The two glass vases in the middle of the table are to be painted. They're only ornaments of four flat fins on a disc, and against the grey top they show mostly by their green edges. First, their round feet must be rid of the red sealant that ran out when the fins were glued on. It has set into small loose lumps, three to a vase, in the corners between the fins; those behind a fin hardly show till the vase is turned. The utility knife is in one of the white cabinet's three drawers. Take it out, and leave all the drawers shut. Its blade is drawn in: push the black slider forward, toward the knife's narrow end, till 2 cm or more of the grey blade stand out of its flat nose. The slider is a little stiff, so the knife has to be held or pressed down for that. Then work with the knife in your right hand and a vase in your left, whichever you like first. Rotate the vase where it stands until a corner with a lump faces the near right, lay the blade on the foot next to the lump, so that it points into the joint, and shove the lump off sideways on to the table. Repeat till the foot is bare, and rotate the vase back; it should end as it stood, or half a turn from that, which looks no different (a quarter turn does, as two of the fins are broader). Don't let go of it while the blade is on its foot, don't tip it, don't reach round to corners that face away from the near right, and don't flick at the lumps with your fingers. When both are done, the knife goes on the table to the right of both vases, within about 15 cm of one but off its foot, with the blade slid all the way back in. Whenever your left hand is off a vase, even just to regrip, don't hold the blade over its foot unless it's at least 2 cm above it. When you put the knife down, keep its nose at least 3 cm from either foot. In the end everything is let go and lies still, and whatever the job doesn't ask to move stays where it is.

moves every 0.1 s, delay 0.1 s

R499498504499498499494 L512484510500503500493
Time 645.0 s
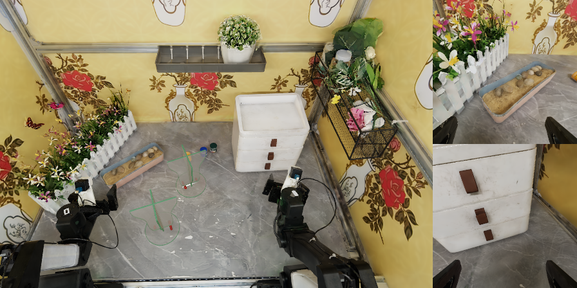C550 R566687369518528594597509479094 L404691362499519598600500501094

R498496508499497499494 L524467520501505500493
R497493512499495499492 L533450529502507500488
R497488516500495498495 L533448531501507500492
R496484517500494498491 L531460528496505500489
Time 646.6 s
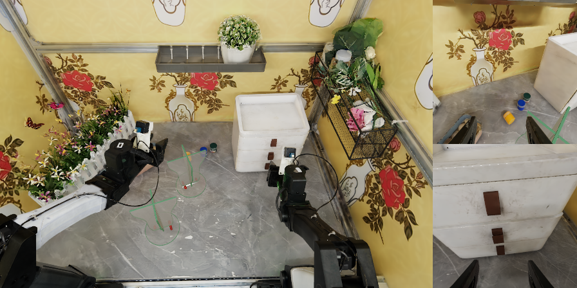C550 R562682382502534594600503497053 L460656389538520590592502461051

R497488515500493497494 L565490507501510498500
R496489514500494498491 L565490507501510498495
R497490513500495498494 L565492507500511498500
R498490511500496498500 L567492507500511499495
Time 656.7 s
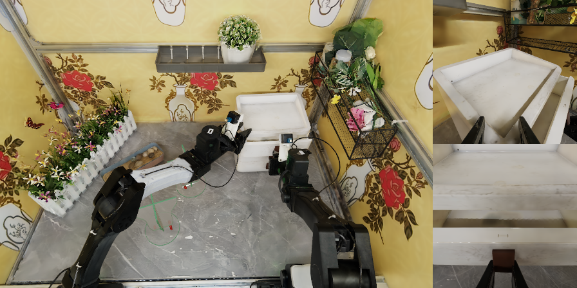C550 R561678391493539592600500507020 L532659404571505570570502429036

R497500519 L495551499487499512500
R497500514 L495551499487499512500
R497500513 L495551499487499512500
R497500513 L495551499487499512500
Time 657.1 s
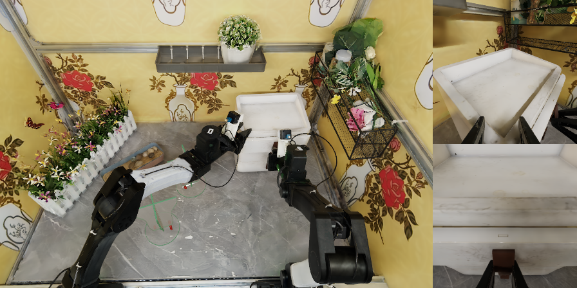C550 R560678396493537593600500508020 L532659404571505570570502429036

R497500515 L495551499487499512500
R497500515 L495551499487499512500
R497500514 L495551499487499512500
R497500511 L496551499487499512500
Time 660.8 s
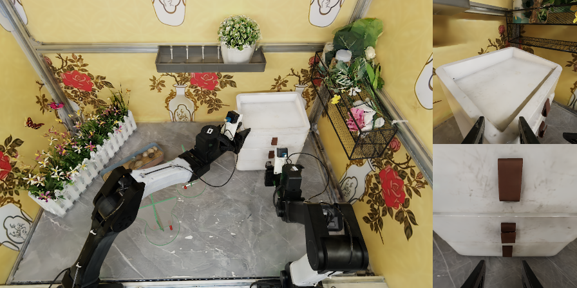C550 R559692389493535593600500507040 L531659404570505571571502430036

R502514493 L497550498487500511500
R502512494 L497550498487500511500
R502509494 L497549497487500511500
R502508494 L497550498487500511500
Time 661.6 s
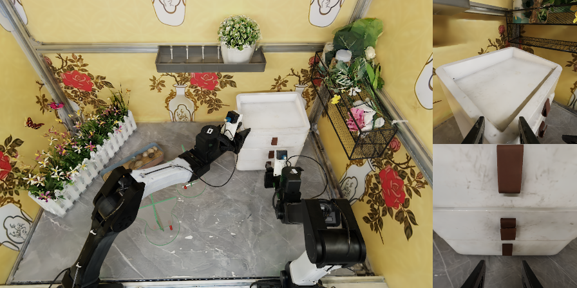C550 R560694388494535594600500507040 L531659404570505571571502430036

R501505497 L497550498487500511500
R500502498 L497549498487500511500
L497550498487500511500
L497550498487500511500
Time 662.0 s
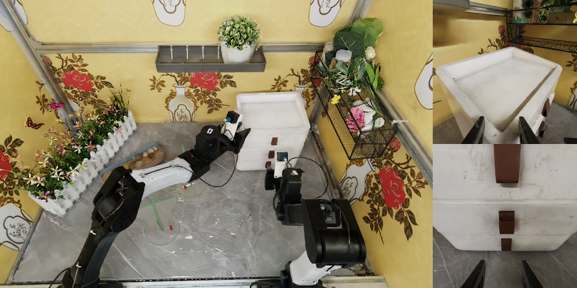C550 R560696387494536593600500507040 L531659404570505571571502430036

L497550498487500511500
R500500506 L497550498487500511500
R501500512 L497550498487500511500
R501499518 L497550498487500511500
R501494524 L497550498487500511500
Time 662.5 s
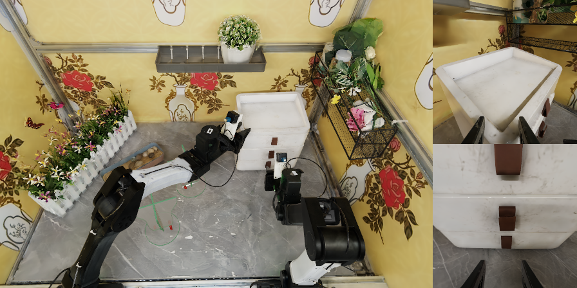C550 R560698388493538592600500507040 L531659404570505571571502430036

R501491524 L497550498487500511500
R501493521 L497550498487500511500
R501496517 L497550498487500511500
R501497512 L497550498487500511500
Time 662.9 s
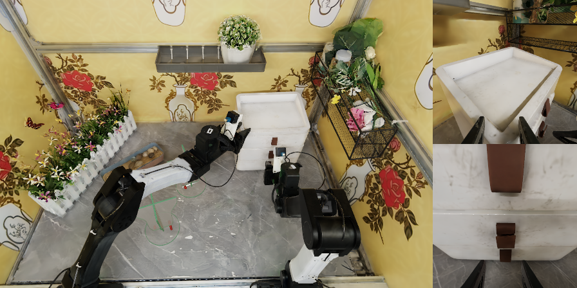C550 R560697394493537593600499507040 L531659404570505571571502430036

R501496512 L497550498487500511500
R501496512 L497550498487500511500
R501496515 L497549498487500511500
R501497514 L497550498487500511500
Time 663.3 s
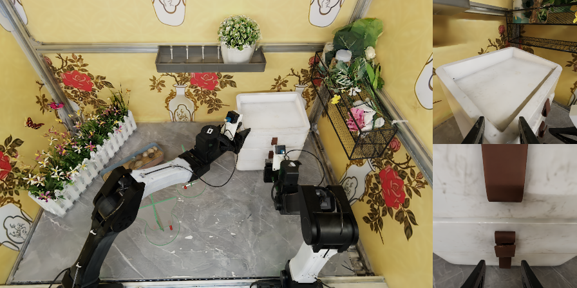C550 R560697396493536593600499507040 L531659404570505571571502430036

R501497511 L497550498487500511500
R501497508 L497550498487500511500
R501498506 L497549497487500511500
R501498506 L497550497487500511500
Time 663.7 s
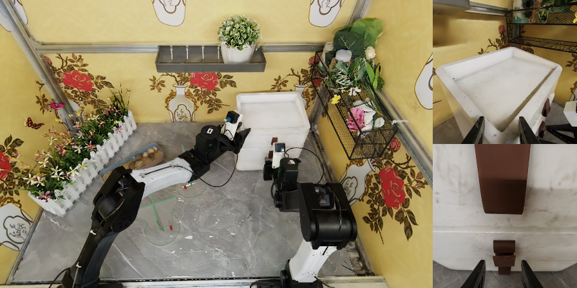C550 R560697398493536593600499507040 L531659404570505571571502430036

R501498506 L497550498487500511500
R501497506 L497550498487500511500
R501498504 L497550498487500511500
L497550498487500511500
L497550498487500511500
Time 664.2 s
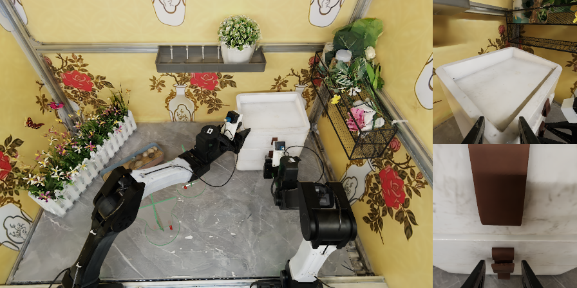C550 R560696399493536593600499507040 L531659404570505571571502430036

R500501500500500500460 L497550498487500511500
R500500500500500500460 L497550498487500511500
R500499501501501500482 L497550498487500511500
R500499501501501500482 L497550498487500511500
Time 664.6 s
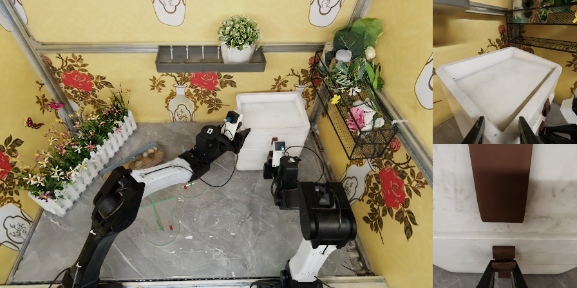C550 R560696399493536593600500508020 L531659404570505571571502430036

R500499501501501500482 L497550498487500511500
L497550498487500511500
L497550498487500511500
L497549498487500511500
L497549498487500511500
L497549498487499511500
L497549498487500511500
L497550498487500511500
L497550498487500511500
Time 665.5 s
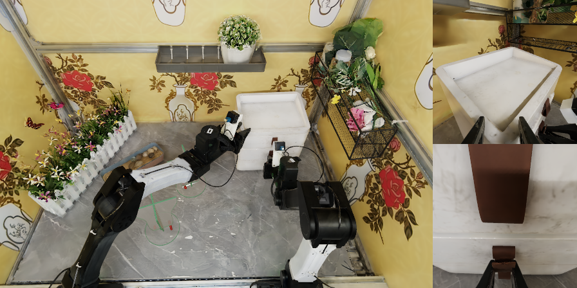C550 R560696399493536593600500508020 L531659404570505571571502430035

L497550498487499511500
L497549498487500511500
L497550498487500511500
L497549498487499511500
L497549498487500511500
L497550498487500511500
L497550498487499511500
R501499494 L497549497487500511500
R501499488 L497549498487500511500
R501500477497500500490 L497550498487500511500
R501500467494500500490 L497550498487499511500
R500500459491499500490 L497549498487500511500
R500500456489499500490 L497549498487500511500
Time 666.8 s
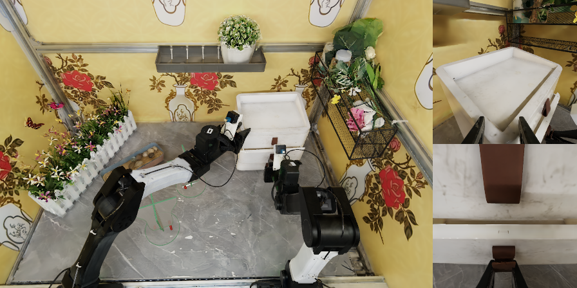C550 R560696394494538592600500506020 L531659404570506571571502430035

R500500454488499500490 L497549498488500511500
R501500454488498500490 L497550498487500511500
R501500457489498500490 L497549498487500511500
R501500462490498500490 L497549498488499511500
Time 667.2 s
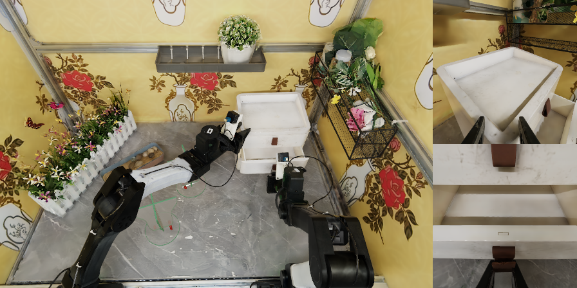C550 R561696381495548587600500506020 L531659404570506571571502430035

R500500468492498500490 L497549498488499511500
R500500478495498500490 L497549498488499511500
R500500481496498500490 L497549498487500511500
R500500483496498500490 L497549498487499511500
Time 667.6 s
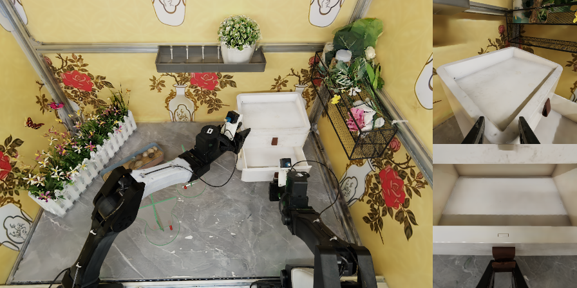C550 R562696373495555583600500506020 L531659404570506571571502430035

R500500482496498500490 L497549498488500511500
R500500483497498500490 L497549498488499511500
R500500484497498500490 L497549498487499511500
R500500485498498500490 L497549498488500511500
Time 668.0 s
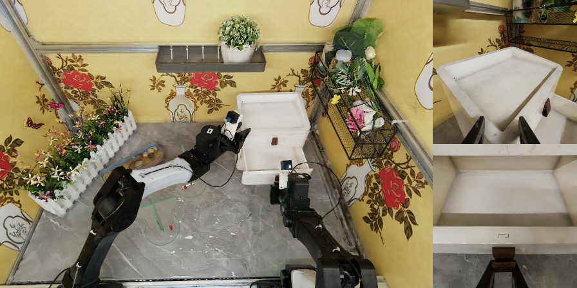C550 R562696369495558581600500506020 L531659404570506571571502430035

R500500485497498500490 L497549498488499511500
R500500486 L497549498487499511500
R500500489 L497549498487499511500
R500500492 L497549498488499511500
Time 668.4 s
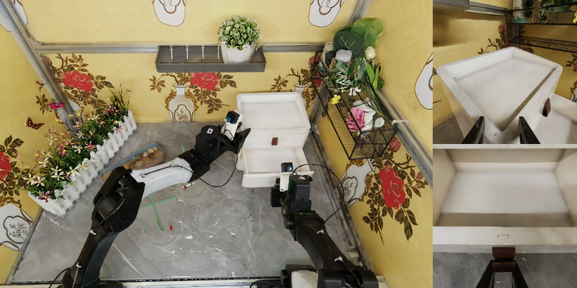C550 R562696366495560580600500506020 L531659404570506571571502430035

R500500494 L497549498488499511500
R500500495 L497549498488499511500
R499500496 L497549498488499511500
R498500498 L496549498488499511500
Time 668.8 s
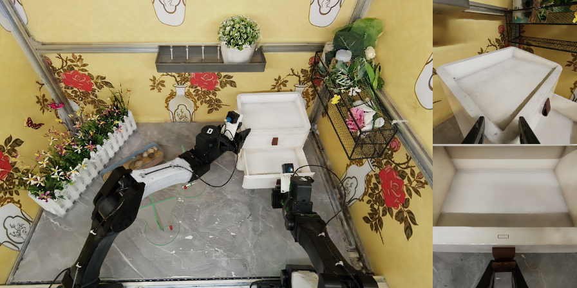C550 R562696365495560580600500507020 L531659404570506571571502430035

R498500499 L496549498488499511500
L496549498488499511500
L496549498487499511500
L496549498487499511500
L496549498487499511500
R499500515504500500490 L496549498488499511500
R498500530509500501490 L496549498487499511500
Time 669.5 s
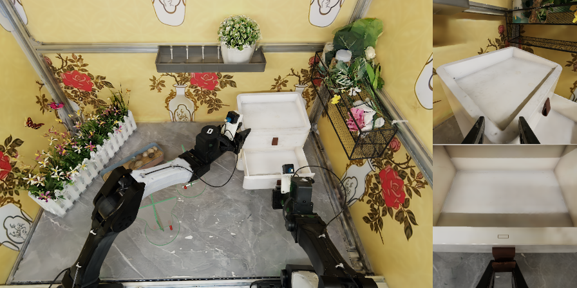C550 R563696364495560580600500507020 L531659404570506571571502430035

R498500532509500501490 L496549498487499511500
R497496538512500501490 L496549498487499511500
R496499539511500501490 L496549498487499511500
R497499534509500501490 L496549498488499511500
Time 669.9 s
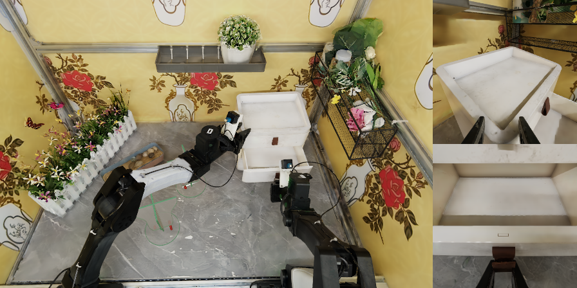C550 R562696372494554584600500507020 L531659404570506571571502430035

R497499538510501501490 L496549498488499511500
R496499539511501501490 L496549498488499511500
R497499535509501501490 L496549498488499511500
R497499533508501501490 L496549498488499511500
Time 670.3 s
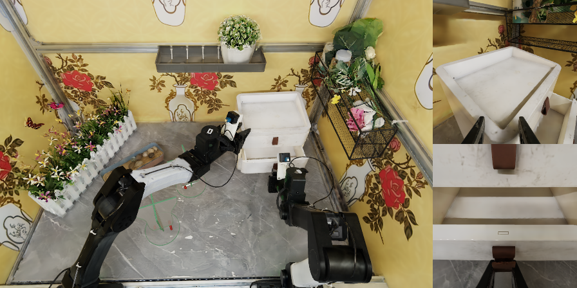C550 R562696385493543590600500508020 L531659404570506571571502430035

R497499529506501501490 L496549498487499511500
R497499528505501501490 L496549498487499511500
R497499525504501501490 L496549498487499511500
R497499522 L496549498487499511500
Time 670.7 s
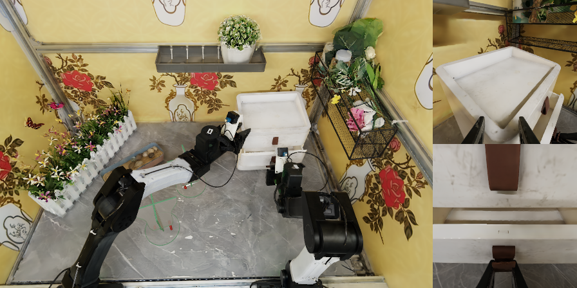C550 R561696393493537592600499508020 L531659404570505571571502430035

R497499520 L496549498488499511500
R497499516 L496549498488499511500
R497500514 L496549498488499511500
R497500514 L496549498487499511500
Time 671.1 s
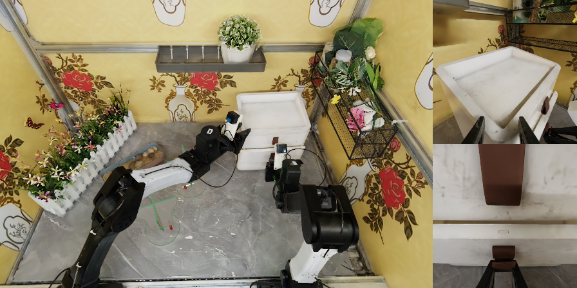C550 R561696397493536593600499508020 L531659404570505571571502430035

R497499516 L496549499487499511500
R497500516 L496549498487499511500
R497500516 L497549498487499511500
R497500513 L496549498487499511500
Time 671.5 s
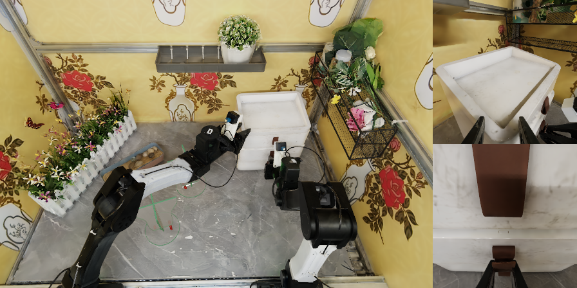C550 R561696399493536593600499508020 L531659404570505571571502430035

R497500510 L496549498487499511500
R498500508 L496549498487499511500
R498500508 L496548498488499511500
R497500508 L496549498487499511500
R497500508 L496549498487499511500
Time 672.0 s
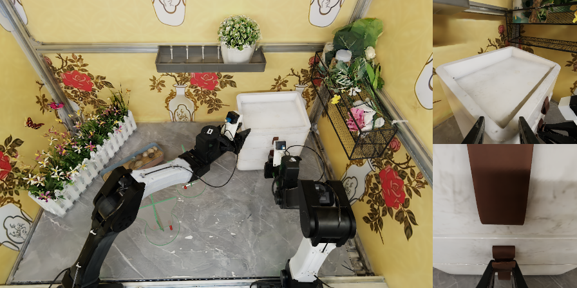C550 R561696400493536593600499508020 L531659404570505571571502430035

R498500506 L496549498487499511500
R498500504 L497548498488500511500
R498500503 L497548498488500511500
R499500502 L498548497488500511500
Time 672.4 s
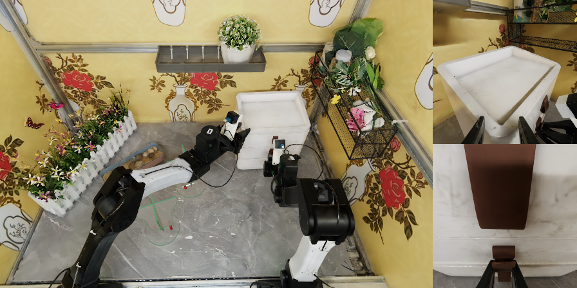C550 R561696402494536593600499507020 L531660405570506571571502430035

R499500501 L498548497488500511500
L498547497488500511500
L498547497488500511500
R499500500500500500522 L498547497488500511500
R499500500500500500522 L498547497488500511500
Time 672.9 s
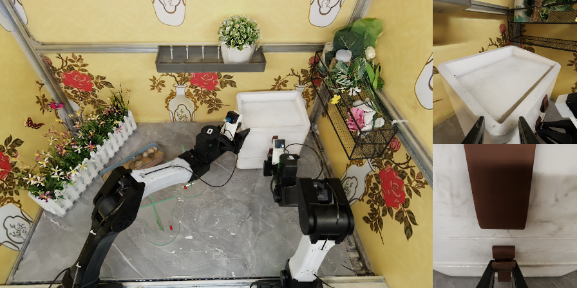C550 R561696402494536593600499507021 L531660405570506572572502430035

R499500499500500500519 L498547497488500511500
R501502497 L498547497488500511500
R502503497 L498547497488500511500
R501503497 L498547497488500511500
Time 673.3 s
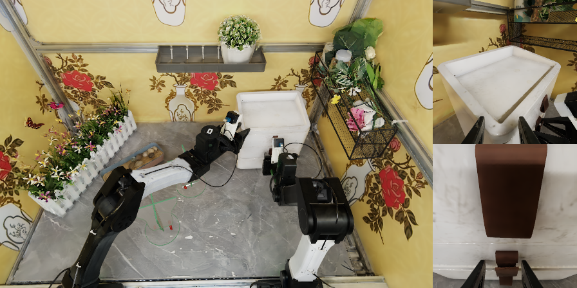C550 R560696403494535594600499507040 L531660405570506572572502430035

R502503483 L498547497488500511500
R502503470 L498547497488500511500
R502505462 L498547497488500511500
R501500464 L498547497488500511500
R501508477503499500500 L498547497488500511500
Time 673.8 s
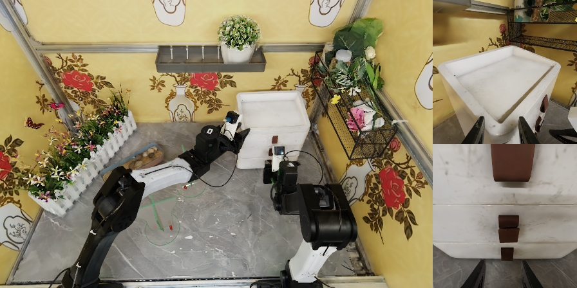C550 R560699394494538592600499507040 L531660405570506572572502430035

R501517486 L498547497488500511500
R502520494 L498547497488500511500
R502520496 L498547497488500511500
R502514498 L498547497488500511500
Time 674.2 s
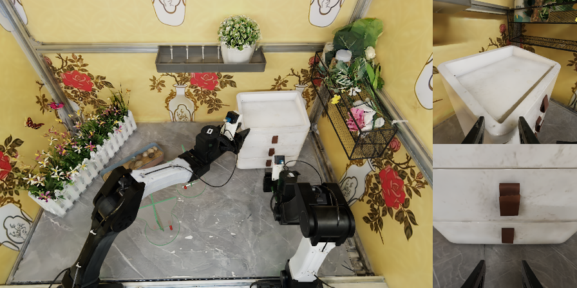C550 R560705390494538592600499507040 L531660405570506572572502430035

R502509499503499500500 L498547497488500511500
R502508499 L498547497488500511500
R501508498 L498547497488500511500
R501509497 L498547497488500511500
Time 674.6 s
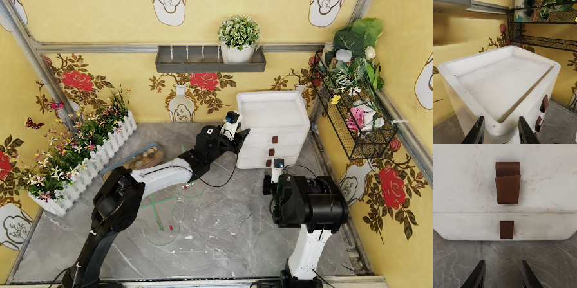C550 R560709390494537593600500506040 L531660405570506572572502430035

R500510496 L498547496488500511500
R500510496 L498547497488500511500
R500509496 L498547497488500511500
R500507496 L498547497488500511500
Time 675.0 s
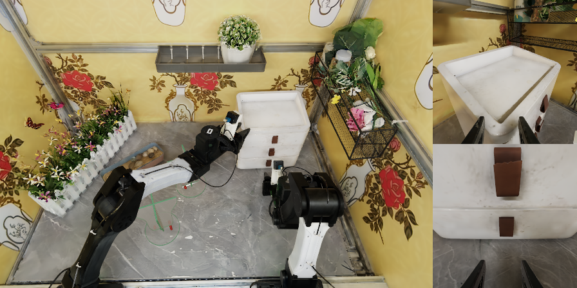C550 R560712390494536593600500506040 L531660405570506572572502430035

R500504496 L498547497488500511500
R500503495 L498547497488500511500
R500503495 L498547497488500511500
R500504495 L498547497488500511500
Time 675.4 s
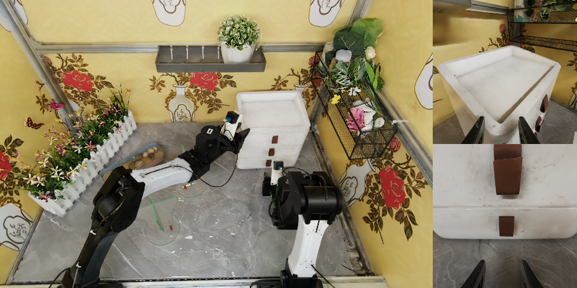C550 R560712391494535594600500506040 L531660405570506572572502430035

R500505495 L498547497488500511500
R500504496 L498547497488500511500
R500503497 L498547497488500511500
R500502499 L498547497488500511500
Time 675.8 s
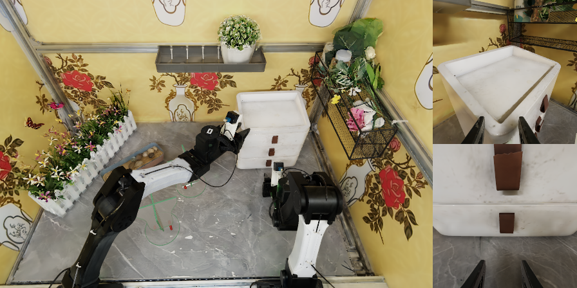C550 R560713390494536593600500507040 L531660405570506572572502430035

L498547497488500511500
L498547497488500511500
L498547497488500511500
L498547497488500511500
R501500506 L498547497488500511500
R501500513 L498547497488500511500
R501499519 L498547497488500511500
